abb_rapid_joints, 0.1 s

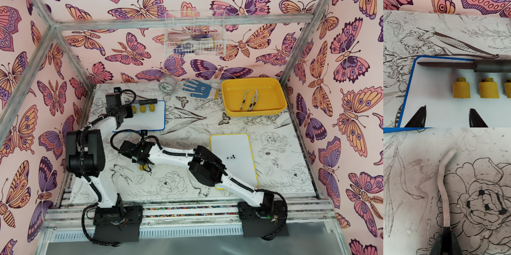R joints 68 149 128 -46 23 63, 279 217 18, 48 19 -86, 5 -98 -19, 8. L joints -1 107 66 -1 -3 -2, 500 315 96, 74 6 -68, 8 -100 0, 48. Camera -150 -9 974, 51 -1 -86, -4 -100 -1
T_ROB_R: MoveAbsJ [68.0,149.3,128.3,-45.8,22.9,63.3], vmax, fine, tool0;
T_ROB_R: g_MoveTo 8.3;
T_ROB_L: MoveAbsJ [-0.6,107.4,66.0,-1.0,-3.2,-2.4], vmax, fine, tool0;
T_ROB_L: g_MoveTo 48.0;

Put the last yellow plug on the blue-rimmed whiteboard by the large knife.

T_ROB_R: MoveAbsJ [67.6,145.3,127.9,-48.6,22.5,63.1], vmax, fine, tool0;
T_ROB_R: g_MoveTo 0.0;
T_ROB_L: MoveAbsJ [-0.9,107.0,65.5,-0.9,-3.4,-2.8], vmax, fine, tool0;
T_ROB_L: g_MoveTo 49.3;
